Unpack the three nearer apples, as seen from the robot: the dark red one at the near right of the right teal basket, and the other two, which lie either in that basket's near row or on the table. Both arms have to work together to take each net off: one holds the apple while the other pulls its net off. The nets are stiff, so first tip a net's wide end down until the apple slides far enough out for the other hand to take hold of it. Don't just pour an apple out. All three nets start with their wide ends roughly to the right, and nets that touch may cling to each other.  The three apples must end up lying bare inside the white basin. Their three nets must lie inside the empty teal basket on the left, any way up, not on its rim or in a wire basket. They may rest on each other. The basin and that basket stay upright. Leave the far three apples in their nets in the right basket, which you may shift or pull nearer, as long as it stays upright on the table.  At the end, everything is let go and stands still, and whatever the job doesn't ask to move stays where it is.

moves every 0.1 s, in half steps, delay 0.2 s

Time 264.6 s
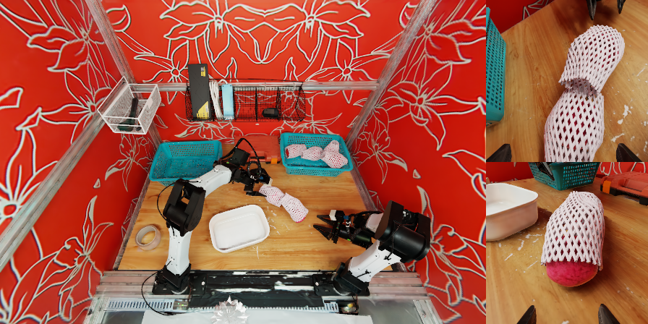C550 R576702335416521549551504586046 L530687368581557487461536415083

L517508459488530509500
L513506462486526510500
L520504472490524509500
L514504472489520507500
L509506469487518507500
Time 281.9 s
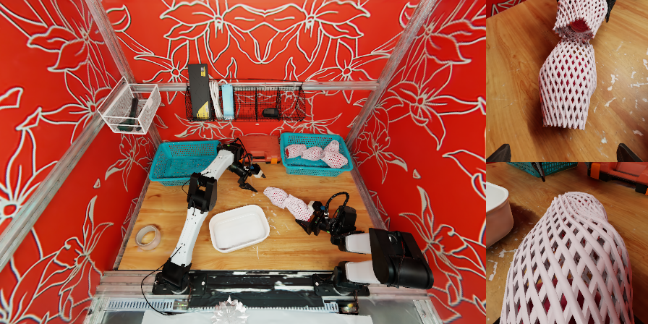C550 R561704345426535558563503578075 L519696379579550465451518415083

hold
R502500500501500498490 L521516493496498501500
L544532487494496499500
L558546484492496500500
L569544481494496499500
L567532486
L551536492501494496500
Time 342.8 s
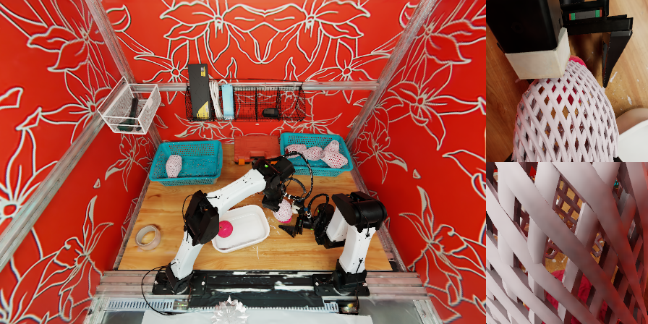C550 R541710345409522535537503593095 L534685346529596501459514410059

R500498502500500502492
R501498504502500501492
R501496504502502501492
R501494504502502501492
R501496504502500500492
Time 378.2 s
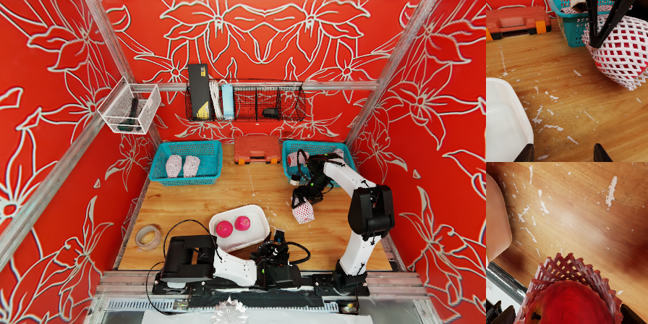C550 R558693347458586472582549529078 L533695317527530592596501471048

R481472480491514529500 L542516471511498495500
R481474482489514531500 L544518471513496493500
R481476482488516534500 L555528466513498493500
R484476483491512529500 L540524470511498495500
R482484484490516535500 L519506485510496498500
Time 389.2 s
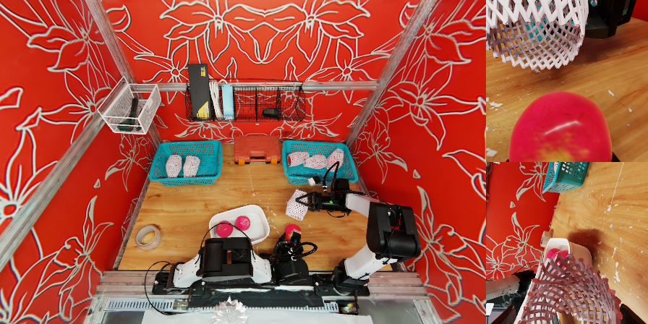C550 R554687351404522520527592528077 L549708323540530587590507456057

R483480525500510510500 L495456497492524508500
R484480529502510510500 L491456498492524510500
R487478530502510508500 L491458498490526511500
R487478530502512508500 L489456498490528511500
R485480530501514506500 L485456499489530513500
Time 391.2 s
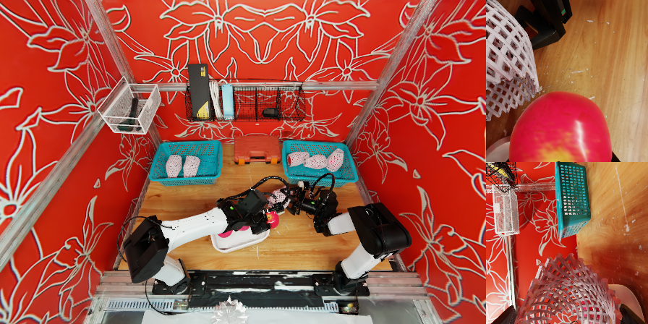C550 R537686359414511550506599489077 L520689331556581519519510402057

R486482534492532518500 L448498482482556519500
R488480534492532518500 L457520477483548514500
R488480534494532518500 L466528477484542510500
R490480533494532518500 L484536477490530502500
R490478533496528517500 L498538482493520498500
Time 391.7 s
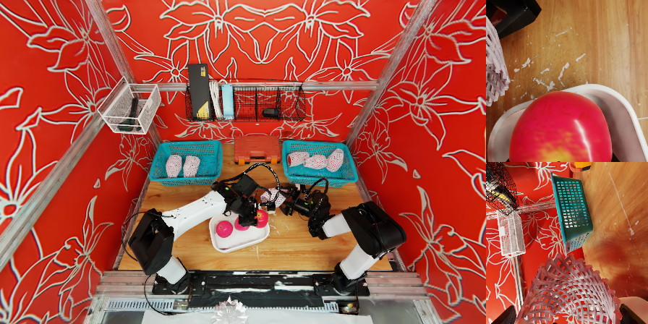C550 R532687361420512559499598479077 L510693332547588499495502400057

R494474532500526516500 L506536484496514493500
R497474532504522516500 L509522487498510490500
R497472530504520516500 L511516493500506490500
R495472528504520516500 L514510497500506490500
R490468527504518516500 L514510497500504490500
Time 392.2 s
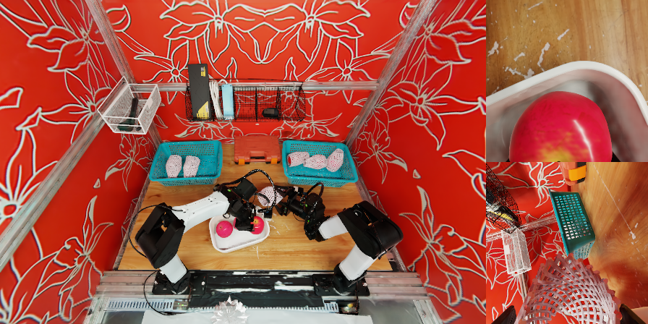C550 R530688363426513566493596472077 L509702331544590494488499401057

R492470525505516513500 L513510495498504490500
R496472524507514513500 L513502493498504490500
R499476521507512511500 L513500493498504490500
R498476519506510509500 L511502493498504490500
R498474519508508508500 L510502491496504493500
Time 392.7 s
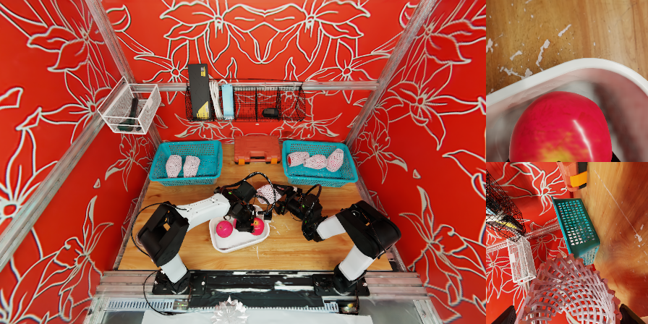C550 R529688364429513570488595471077 L509705331544589495488500401057

R498474517508508508500 L510502491496504493500
R499478513508506508500 L510502491496504493500
R500484508508504506500 L508500490496504493500
R499486504507502504500 L508500490496504493500
R499488502 L505498488496504493500
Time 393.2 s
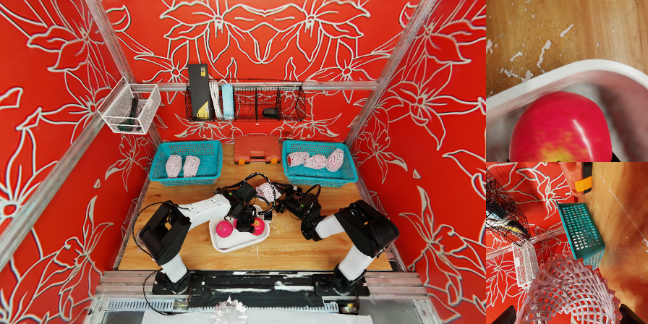C550 R529686366431510572485595472077 L510707332545589495488501401057

R498490500 L505498488497504495500
L505498488495504495500
L503498489495504495500
L503498489495504495500
L503498489495504497500
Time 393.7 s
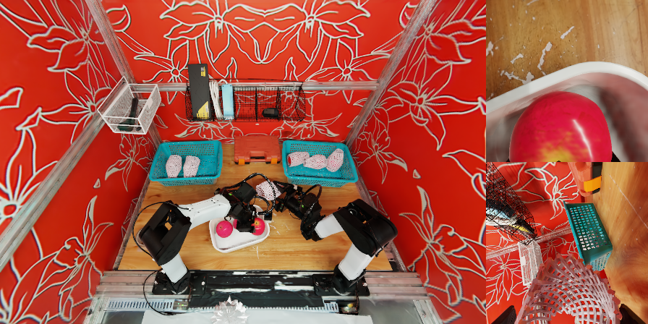C550 R529684366432507573483595475077 L510707331546588495487501401057

L502498491
L501498494
L499500496
hold
hold
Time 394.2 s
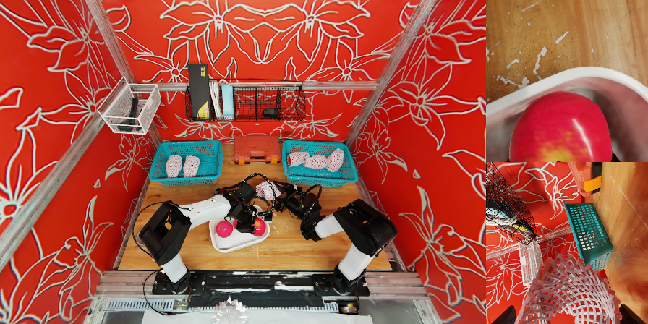C550 R529684366432507573483595475077 L511706330548588493486499401057

hold
hold
hold
L498500500502498500514
L498500500502498500514
L499500502502498500509
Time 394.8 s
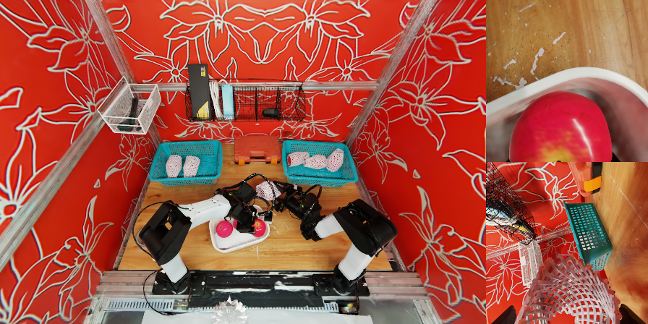C550 R529684366432507573483595475077 L511707330548588492486498401065

L501496504
L501494504
L501496504
L501492506
L501488506
L501460506
L499434506
L499404506
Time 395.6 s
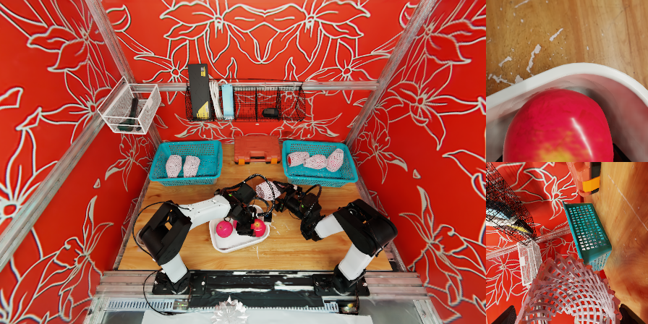C550 R529685366432507573483595475077 L510706329547588491486497401070

L498388511
L493404506
L491424506499494494500
L490438509495488489500
L498446517494482477500
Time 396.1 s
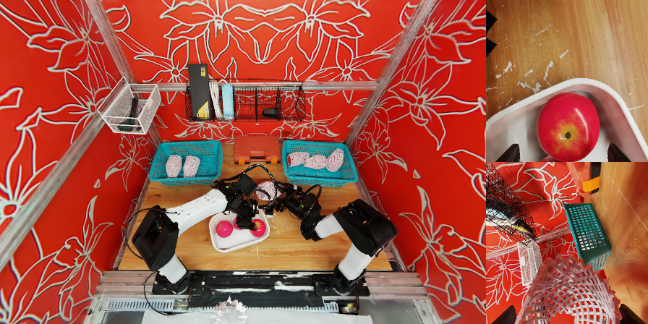C550 R529685366432507573483595475077 L511691331549587494486500401070

L510444524496476466500
L519450528498474457495
L521460528497472453495
L525462533496472451492
L528458540498470449492
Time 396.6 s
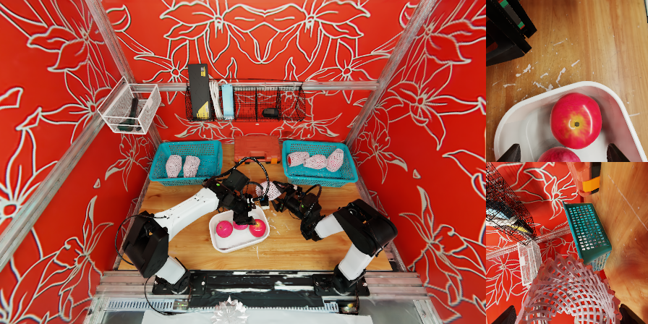C550 R529685366432507573483595475077 L509686334562579498501497400066

L531450544501470446492
L531446544503470446492
L532442546503472446494
L532440548505472445500
L528438549506472447500
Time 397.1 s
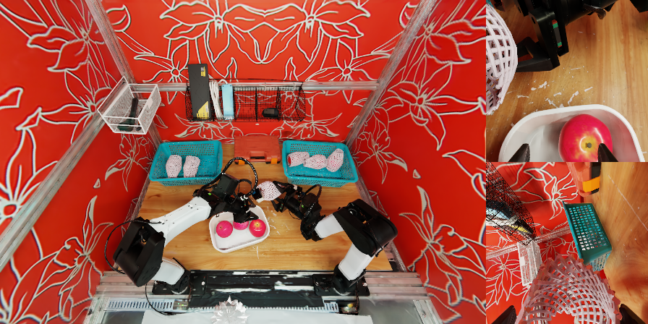C550 R529685366432507573483595475077 L512686339578561509519490402052

L526438547508472449500
L526434549509474451500
L528434549509474453500
L540448546510482465500
L549466542508488475500
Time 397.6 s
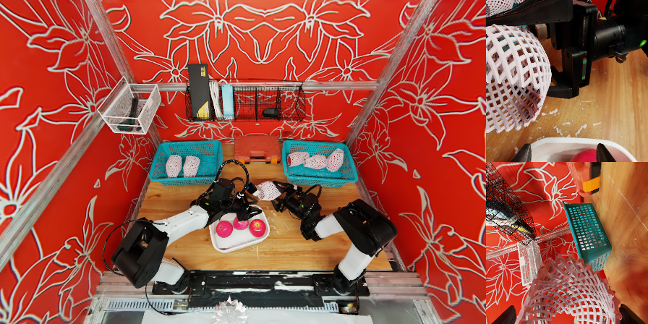C550 R529685366432507573483595475077 L515681345589539523532481407052

L539478534509492485500
L539476532510494489500
L537466534514492488500
L540468536514494490500
L532470529512494491500
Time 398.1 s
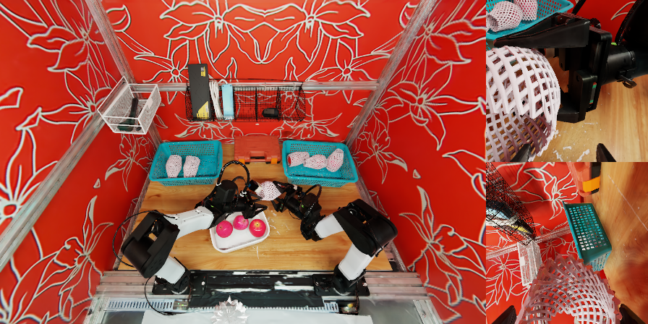C550 R529685366432507573483595475077 L521683347590536524533478408052

L527472528513494493500
L526470529513494493500
L529472528513494493500
L525474527510494491500
L525474525510494491500
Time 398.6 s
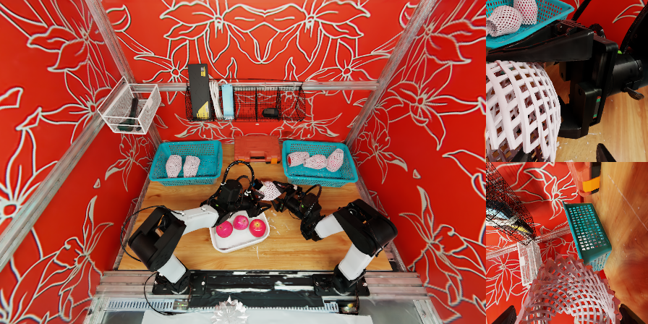C550 R529685366432507573483595475077 L525684349590535525534479408052

L525474527510494491500
L523470525511496493495
L518468524511496493495
L513468521511496493492
L511474520511496493492
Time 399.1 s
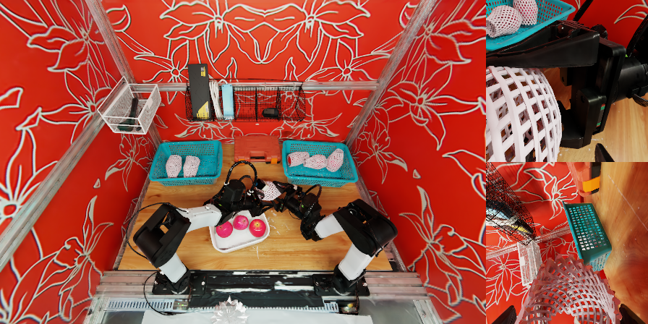C550 R529685366432507573483595475077 L527684350590535525534479408048

L511474518511496493492
L511474518511496493492
L510476516509496494492
L507482513507496496492
L503492505503498497492
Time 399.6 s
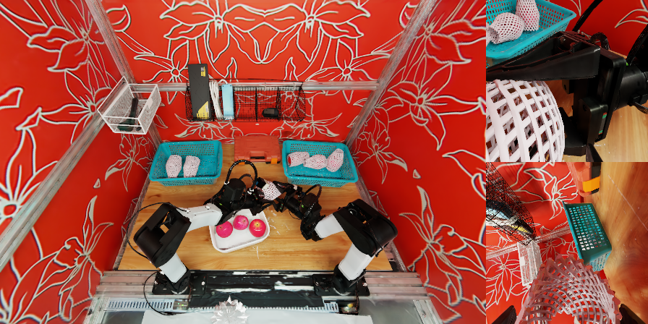C550 R529685366432507573483595475077 L528682352591532527535481408033

L500498502500500500492
L500502500498500500492
L500502500498500500492
L500504498498500500492
L500504498498500500492
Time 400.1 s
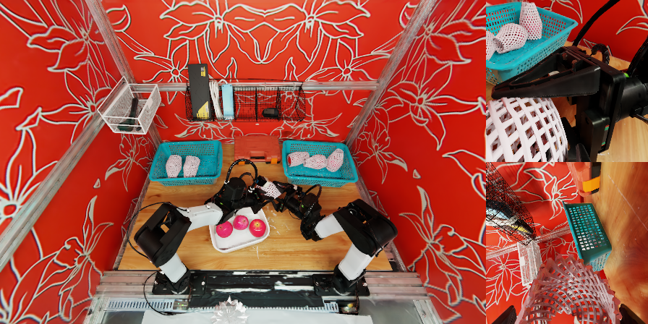C550 R529685366432507573483595475077 L528680352591530529535482408017

L500502498498500500493
L500502498498502500495
L501502496500502500495
L501502496500502502495
L501502496502502501495
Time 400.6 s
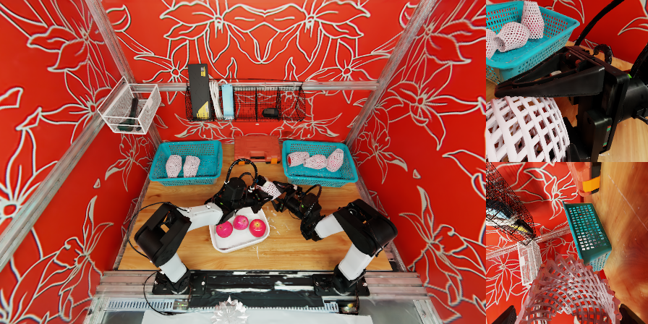C550 R529685366432507573484595475077 L528681353590531530536481409009

L501502496502504501495
L501502496502504501495
L501502496502504501495
L501502496502504501506
L501502496
L501502496
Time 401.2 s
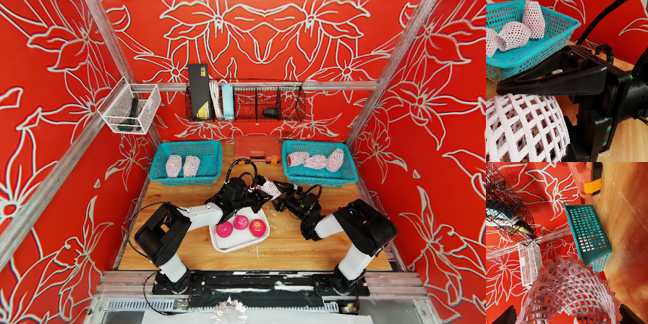C550 R529684367433507573484596476077 L528681353590531530537480409007

L501502496
L501502496
L501502496
L501502496
hold
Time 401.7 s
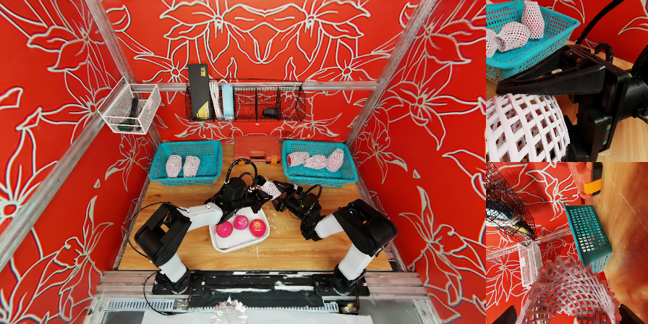C550 R529684367433507574484596476076 L528681353590531530536482409007

hold
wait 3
R500500498498498500520
R500500498498498500520
R500500500500498498511 L500496502
R505496505 L495496512498492499500
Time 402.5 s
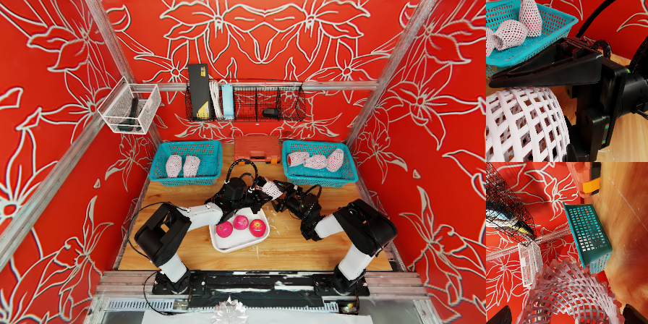C550 R528685366431508572483595473095 L529681351591532526532483407006

R508496506503506497500 L494496516498490499500
R508496506504506499500 L494494516498490499500
R508496506504506499500 L495494514498492499500
R505496505 L495494514500492498500
R522494488 L498494509500494498500
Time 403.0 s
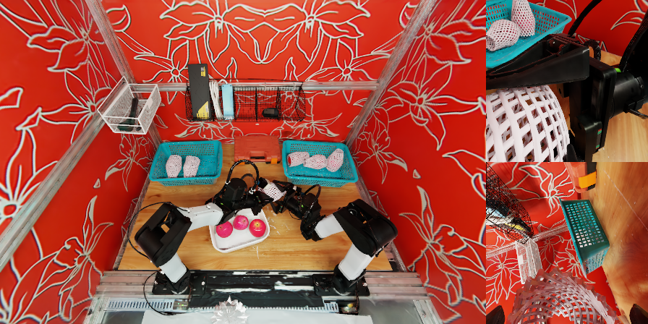C550 R528685366430508571483595473096 L529682351591532526532482407006

R536492471 L499494506
R551486446 L499494504
R557480439 L500496502
R544484452 L500496500
R535484450 L478492518499492502500
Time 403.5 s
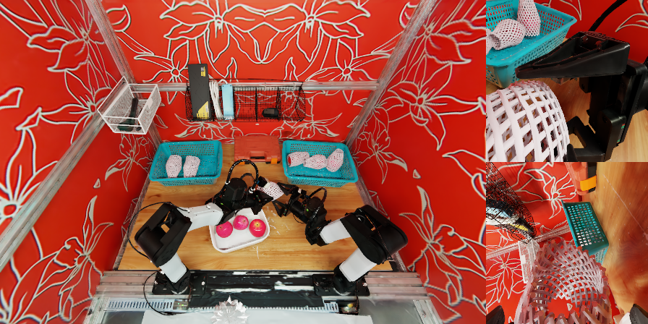C550 R535682359433507574482595475096 L529681352591532528535481408006

R534486446495496497500 L455488536495482505500
R536486438493496496500 L438484548493474506500
R537488440493496496500 L432478550491472506500
R530506445486496493500 L439480544489474507500
R527522450481496490500 L442488539488476509500
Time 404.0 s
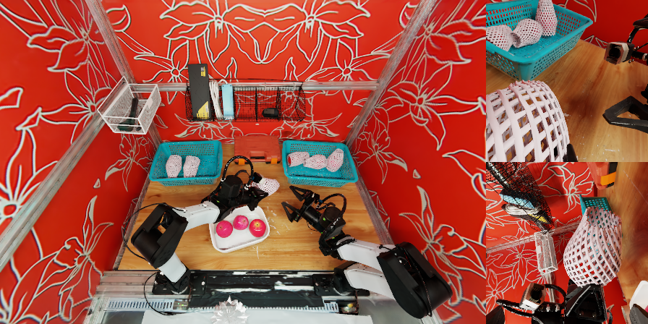C550 R544669348433498574479596484096 L520679360586534539547480414006

R519530460479496491500 L438492540486474510500
R515538468477496491500 L428492544486470512500
R508546482477496491500 L446494530488478509500
R502546491480496493500 L444492532488478509500
R499536496484496494500 L439490536486476510500
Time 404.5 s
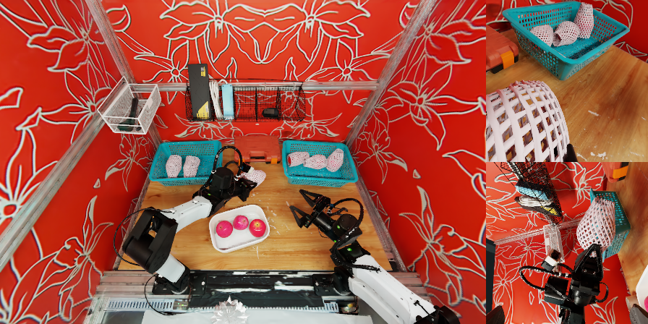C550 R548666341433500574480596482096 L509676369577539551561478424006

R500524498491498496500 L430488542486472510500
R500516498495498497500 L425482545486468510500
R500510500 L427482545484468510500
R500506500 L428484542484470510500
R500506500 L426484543484468510500
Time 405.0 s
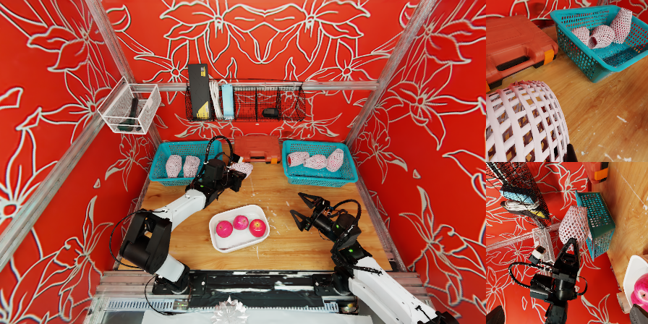C550 R548670340432506573483596477096 L498673379565545561574477437006

R498506500 L424492541481468513500
R500506500 L429500538478468512500
R500504500 L427508540477468514500
L424520541473466515500
L428526536472468513500
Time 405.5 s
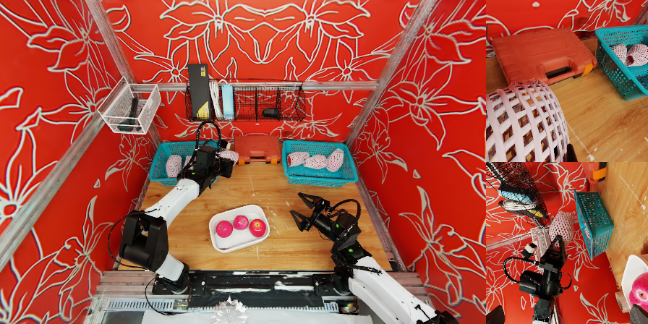C550 R548670340431506573483596476096 L484664390550550571586478455006

L425526537472468513500
L422528535472468513500
L426528533474470512500
L423532531474468512500
L421536530472468511500
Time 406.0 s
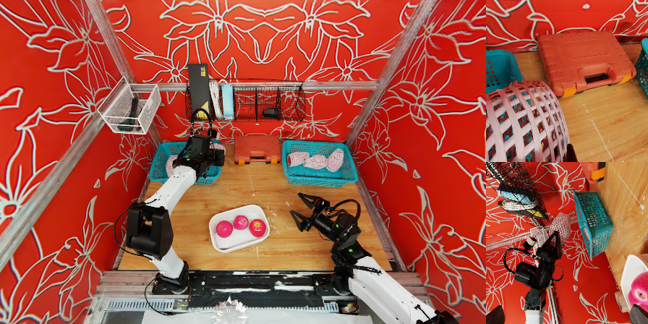C550 R548671340431507573483596476096 L471663400532559574595480475006

L428536526474470511500
L430550525473470509500
L434562524471470507500
L454586522474476502500
L471604515477480499500
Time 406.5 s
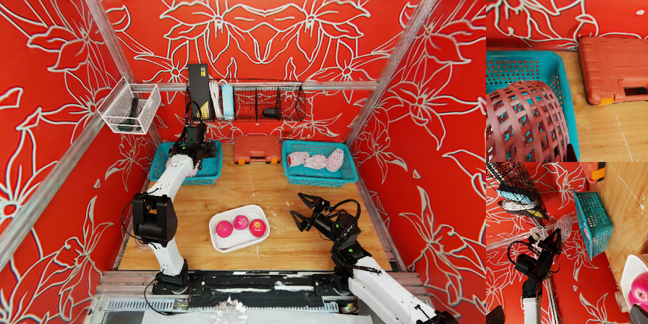C550 R548671340431507573483596476096 L458665409515567573598483495006

L487612505481486496500
L496614507484488494500
L496612509486488493500
L497606513490488492500
L497590511492490494500
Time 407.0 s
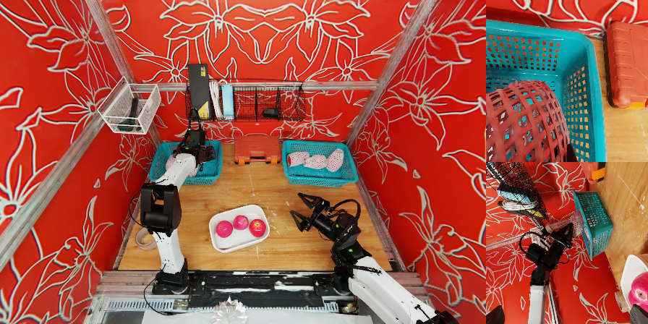C550 R548671340431507573483596476096 L456684413510573567598480507006

L498578507493492496500
L497562503493494498500
L496554499494496499500
L495548495494498501500
L494548493492498502500
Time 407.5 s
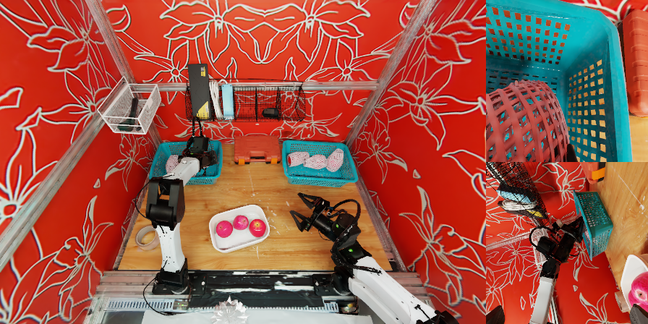C550 R548671340431507573483596476096 L456692416510573568597476511006

L495544489492500502514
L495542489490500502505
L495540487490500502500
L495538487490500502495
L495538487490500502500
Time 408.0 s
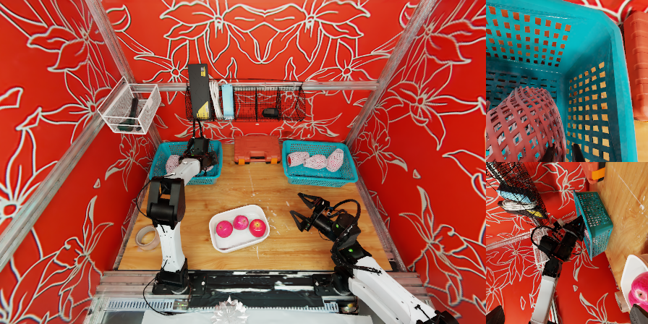C550 R548671340431507573483596476096 L456693417510572568597476511011

L494538485488500503500
L494536485490500502500
L495524489492500502518
L496512493494500501518
L495504497498498500510
